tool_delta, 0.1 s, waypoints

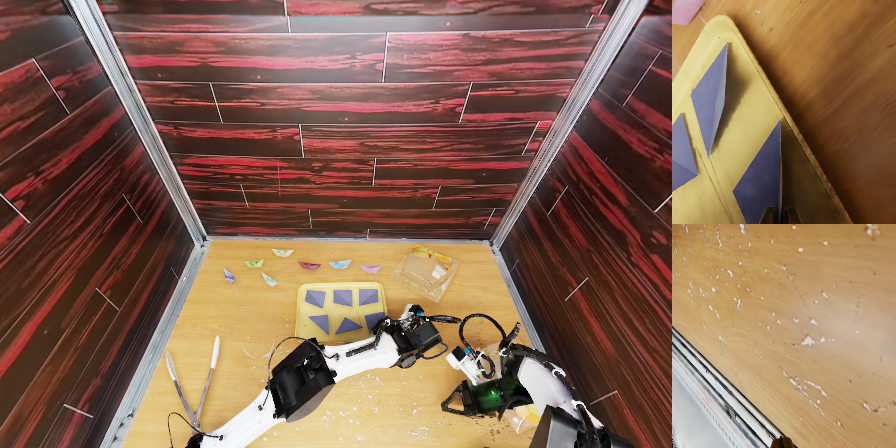R 254 805 185, -72 69 -2, 69 72 8, 0. L 133 855 416, -14 64 76, 64 65 -42, 2. Camera 888, -1 71 70, 100 1 0

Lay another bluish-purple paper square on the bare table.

R499499501500499500500 L512493486500503497499
